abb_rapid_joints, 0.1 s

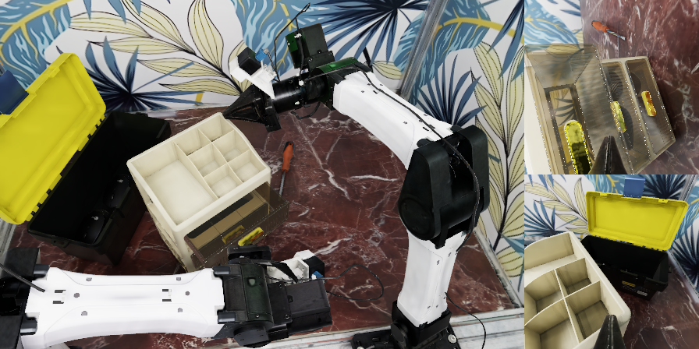R joints 19 108 100 -35 -63 -42, 391 -11 297, 2 95 -32, 100 -2 2, 0. L joints -88 99 77 -60 -58 8, 160 -21 187, 84 -4 -54, -54 0 -84, 0. Camera -120 -7 774, 60 -8 -80, -13 -99 0
T_ROB_R: MoveAbsJ [18.7,107.6,100.0,-35.0,-62.6,-41.7], vmax, fine, tool0;
T_ROB_R: g_MoveTo 0.0;
T_ROB_L: MoveAbsJ [-87.7,98.8,76.6,-60.2,-58.1,7.6], vmax, fine, tool0;
T_ROB_L: g_MoveTo 0.0;

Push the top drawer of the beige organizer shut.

T_ROB_R: MoveAbsJ [18.8,107.5,99.2,-36.4,-60.0,-41.2], vmax, fine, tool0;
T_ROB_L: MoveAbsJ [-81.4,93.4,69.0,-46.9,-59.1,22.2], vmax, fine, tool0;
